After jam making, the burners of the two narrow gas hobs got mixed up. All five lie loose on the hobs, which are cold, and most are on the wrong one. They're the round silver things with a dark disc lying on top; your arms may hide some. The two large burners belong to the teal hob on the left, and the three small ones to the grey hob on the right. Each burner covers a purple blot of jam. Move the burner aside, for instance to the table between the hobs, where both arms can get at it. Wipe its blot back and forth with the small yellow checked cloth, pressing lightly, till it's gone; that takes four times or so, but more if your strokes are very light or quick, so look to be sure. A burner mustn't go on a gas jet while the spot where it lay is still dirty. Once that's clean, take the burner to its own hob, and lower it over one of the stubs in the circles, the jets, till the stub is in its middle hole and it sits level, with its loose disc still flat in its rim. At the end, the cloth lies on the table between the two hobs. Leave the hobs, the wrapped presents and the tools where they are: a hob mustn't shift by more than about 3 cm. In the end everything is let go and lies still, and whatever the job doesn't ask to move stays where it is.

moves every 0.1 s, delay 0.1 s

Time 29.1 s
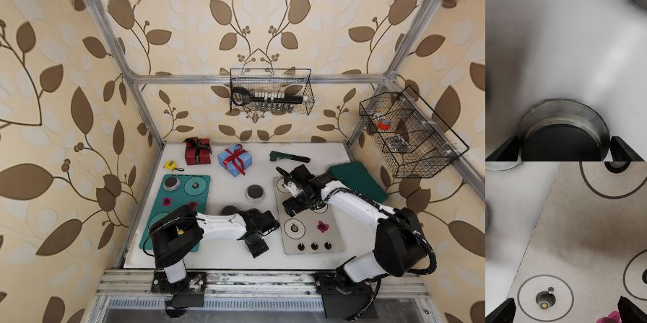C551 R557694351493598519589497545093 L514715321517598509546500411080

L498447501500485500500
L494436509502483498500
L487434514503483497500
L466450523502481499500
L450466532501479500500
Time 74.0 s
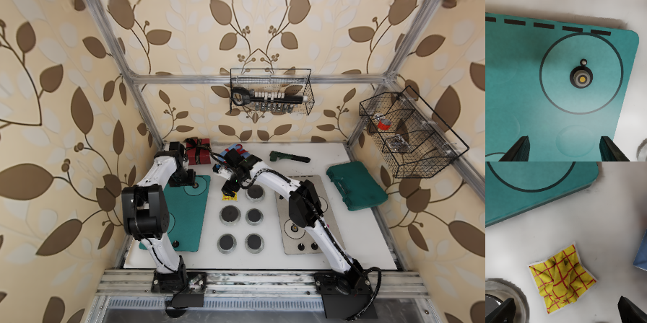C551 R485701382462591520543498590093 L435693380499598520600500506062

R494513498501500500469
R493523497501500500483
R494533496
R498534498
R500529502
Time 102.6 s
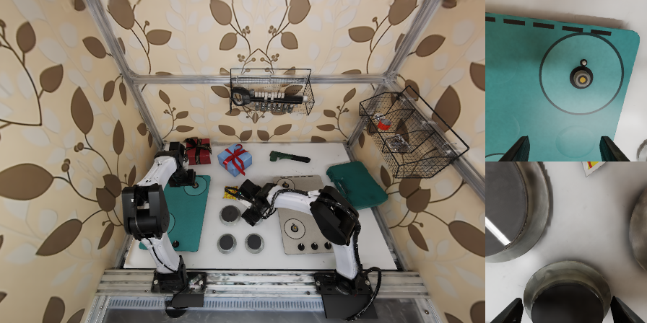C551 R512714351486598516565497576080 L435693380499598519600500506062

R501500499500499500475 L500500500500500500532
R501500499500499500486 L500500500500500500516
R501500499500499500493
R501500499500499500493
R501500499500499500493
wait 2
R500492499500500500490 L507500500500502500500
R501484499500502500490 L515500500500504500500
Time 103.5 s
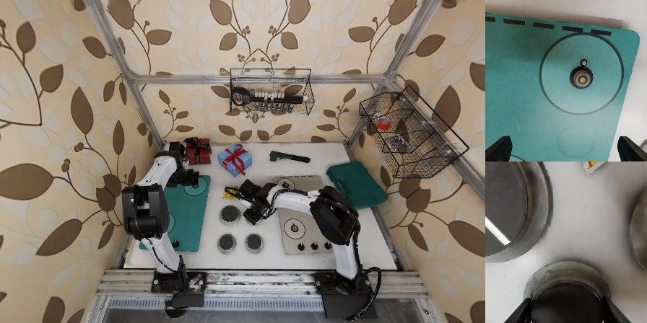C551 R512714351486598516565497576062 L435693380499598519600500506093

R503467499499504500490 L531501500500508500500
R504450499500506500490 L546502501500512500500
R512440497501507501490 L560503501500516500500
R518434497504508504490 L567504501500518500500
R538446490504509504490 L570504503500518500500
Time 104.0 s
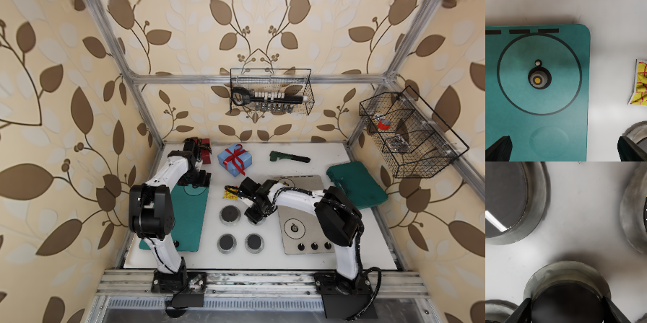C551 R515707349490599513568497573062 L451693379502598519599500489093

R554462484503511503490 L572503505500518500500
R570480478501512500490 L571501506501518500500
R572486479501513501490 L570501504500518500500
R565486482503512502490 L570502502500518500500
R560485484504511503490 L570503501499519501500
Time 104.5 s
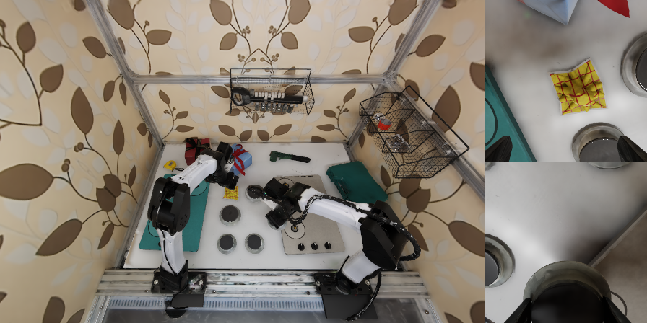C551 R536699340491599514575497566062 L479695381508598518593499464093

R545492489504507503490 L568505500499519501500
R535500492503503502490 L567506499499520501500
R518506497 L553512497498514501500
R506506502503499503490 L542517497498508502500
R497499507504499504490 L522520496498503502500
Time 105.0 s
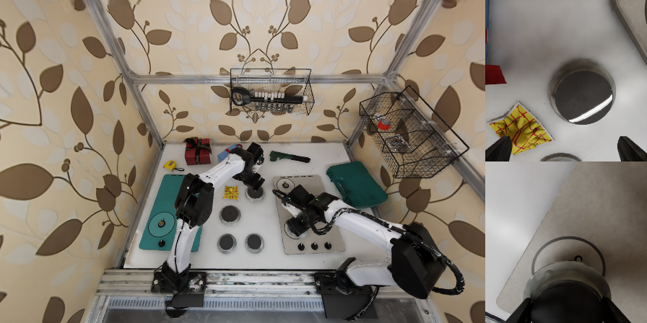C551 R557701332494599514582497557062 L510697382513598517581500441093

R494493509505499505490 L510521498
R494490509505500504490 L503514499
R495490507504500504490 L501510501
R496491506504500503490 L500509500
R496491506503500503490 L500509499
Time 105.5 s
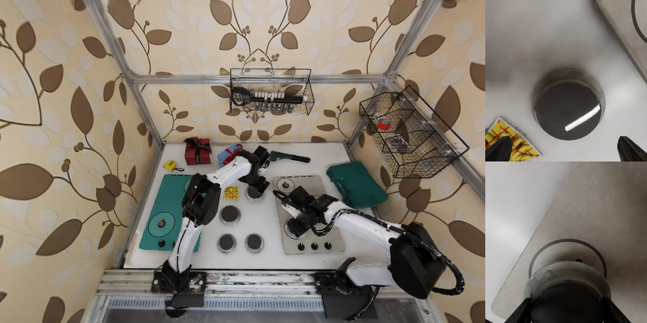C551 R557702333493599516582496558062 L515701382513598516579500439093

R497491505503500503490 L499509498
R497492505503500502490 L499509498
R497493504 L499508498
R497496503 L500505499
R498497503
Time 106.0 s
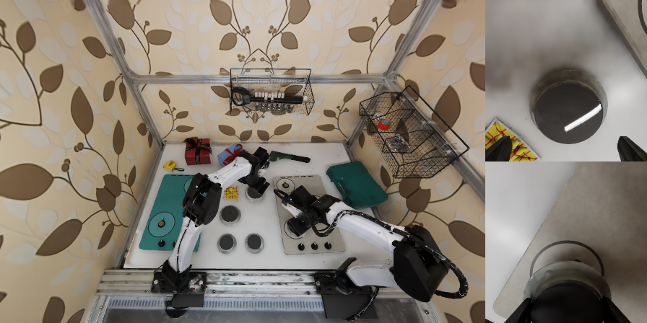C551 R557701334492598518582497557062 L514703381512598515579500439093

R498497503
R498498502
R499499501
hold
hold
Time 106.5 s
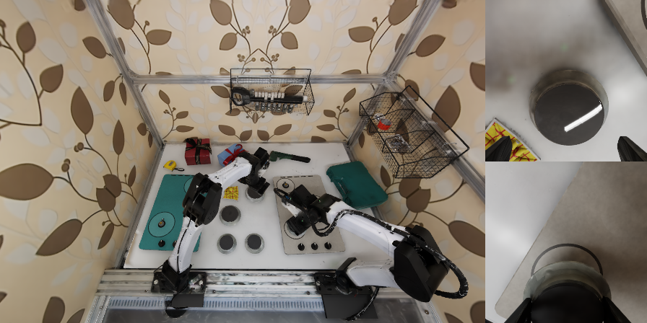C551 R556700334491598519582497557062 L515704382512598515580500440093

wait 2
R500501500 L502505501
R500502499 L505512502
R500504499 L506521503
R501505499 L506528503
R501509499 L503525502
R502513498 L502519503
R503516496 L502508504
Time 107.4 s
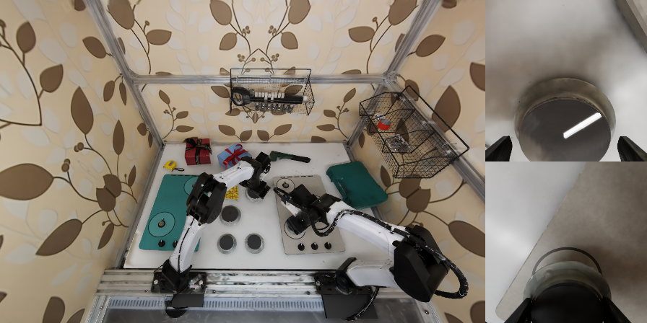C551 R555700336490597521582497557062 L516712381511598514579500439093

R504520494497500499490 L503502504
R504521494497500498490 L502501503
R503521495497500498490 L501501501
R503522495497500498490
R504522495497500498490
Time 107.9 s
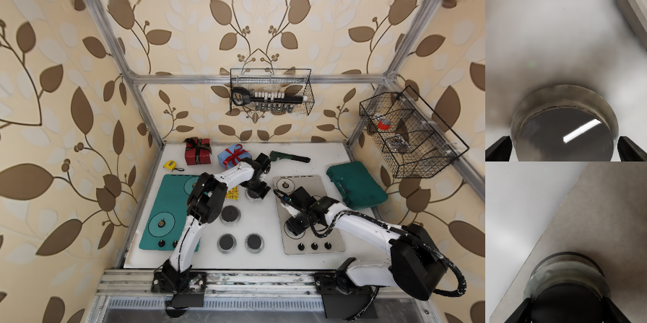C551 R555703336489597521582497557062 L516713382512598515579500439093

R504519494497500498490
R504516494497500498490
R504516494497500498490
R504516494497500498490
R504516494497500498490
R504516494497500498490
R504516494497500498490
R504516494497500498490
R504509494497500498490 L500501500500500500478
R505503494497500498490 L500501500500500500478
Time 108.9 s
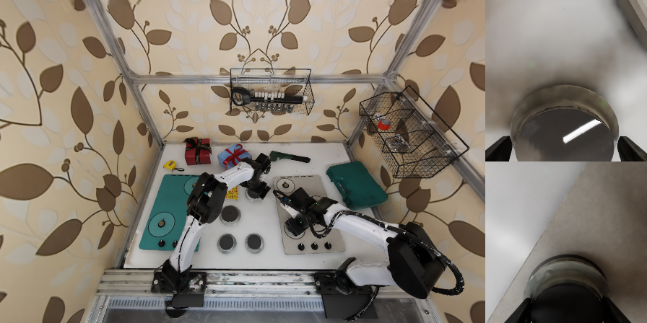C551 R555705336489597521582497557062 L516713382512598515580500439088

R505495493496500498490 L500500500500500500489
R506487493496500498490 L500500500500500500493
R505487494497500499490 L500492500500498500493
R504490494 L500483500500496500493
R505498493497500499490 L497465501500492500490
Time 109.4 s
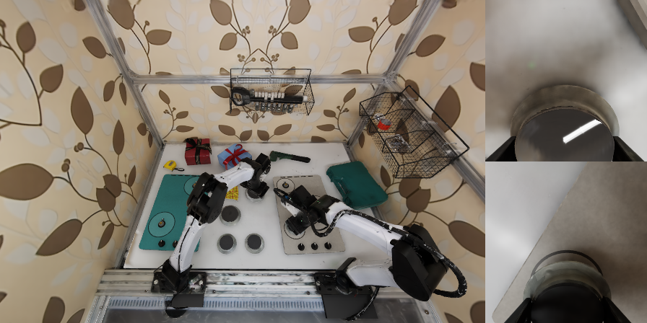C551 R555702336489597521582497557062 L516713382512598515580500440079

R505501493496500498490 L495447502500489500490
R503501495497500498490 L485440506502488499504
R503501496 L472441506502487499500
R502501496 L448454504501485499500
R502502496 L431459508503482498490
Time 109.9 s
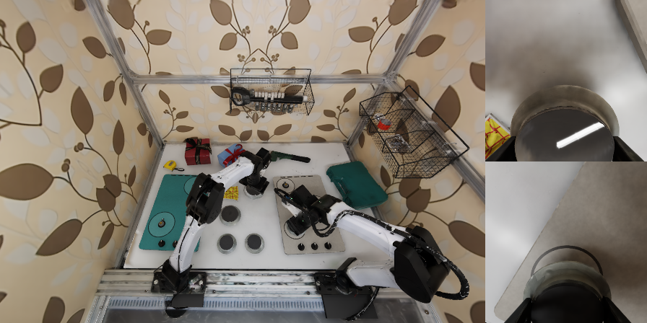C551 R556701335490597520582497557062 L513704382508599513586500449079

R502502497 L417465512504480498490
R501501498 L417469515506480497504
L422473517507482497500
L424475516508483497500
L425475517508484498490
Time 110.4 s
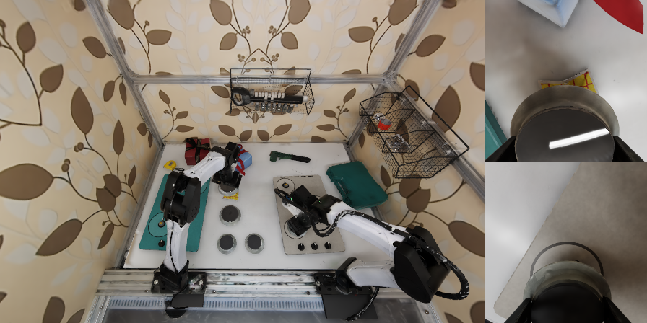C551 R556701334491598518582497557062 L480700384502599511597501474079

L424475516508484498490
L426475516508485498504
L428476514508487499500
L442482511507492499500
L456487509507497499490
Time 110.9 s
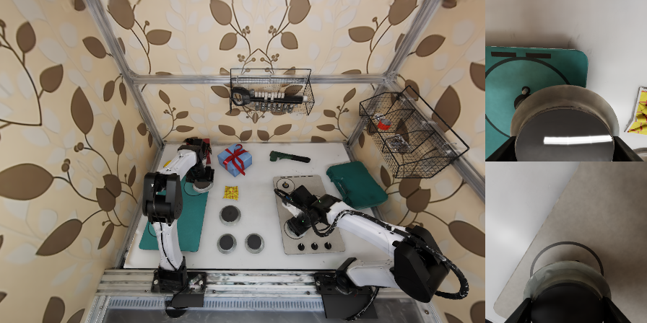C551 R556701334491598518582497557062 L452700388499599513600501498079

L476491507507501499490
L489495506506503499504
L497491506506503499500
L498487507506503499500
L498485507506502499490
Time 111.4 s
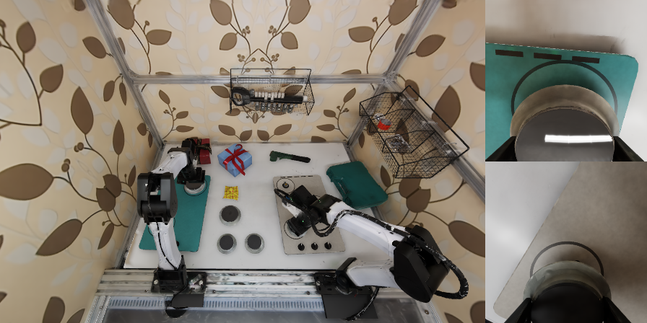C551 R556701334491598518582497557062 L441703389498599514600502503079

L498485506506502499490
L498485505505501499504
L498485505505501499500
L498484505505501499500
L498485505505501499490
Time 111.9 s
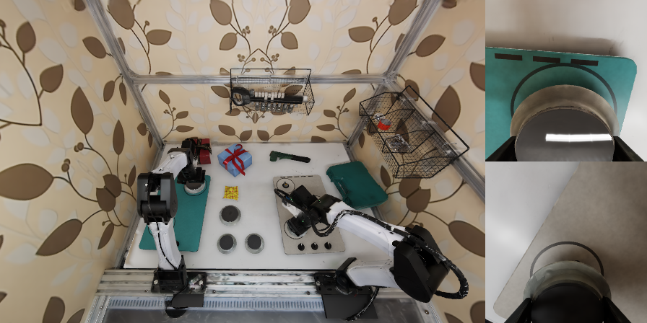C551 R556701334491598518582497557062 L441703389498599515600501502079

L499487504504500499490
L500492503502500499504
L500498502
hold
L500500502500500500490
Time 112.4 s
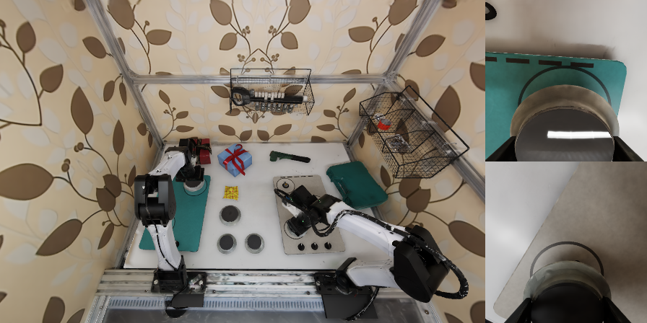C551 R556701334491598518582497557062 L440699390500598519600500501079

hold
L500501500500500500504
hold
L500502499
L500502499499500500490
